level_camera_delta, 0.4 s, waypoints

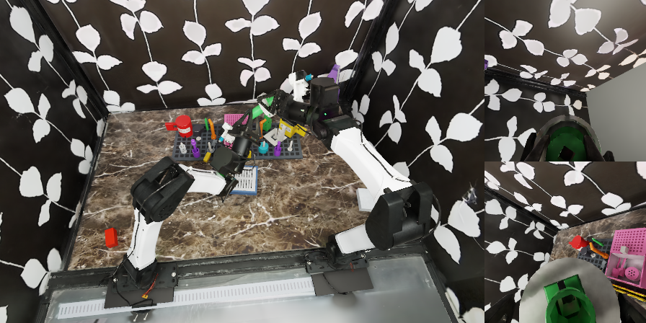R 75 554 569, -75 30 58, 56 77 32, 90. L 26 593 568, 33 -42 85, -60 -79 -15, 28. Camera 880, -1 84 55, 100 1 0

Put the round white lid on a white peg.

R499500503501501500499 L500500500500500500472
